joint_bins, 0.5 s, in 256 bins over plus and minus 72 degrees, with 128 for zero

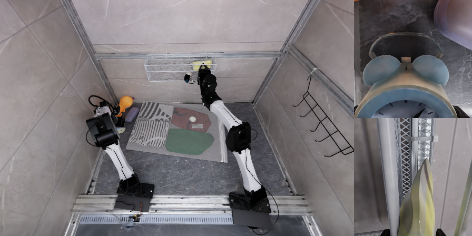R joints 30 143 137 19 20 -96, 643 -16 382, 97 13 22, -22 -2 97, 42. L joints 34 121 90 -47 5 23, 386 542 42, 22 3 -97, 18 -98 1, 75. Camera -156 45 884, 62 8 -78, 11 -99 -1

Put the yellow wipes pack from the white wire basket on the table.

128 128 127 128 128 128 117 128 128 128 128 128 128 96
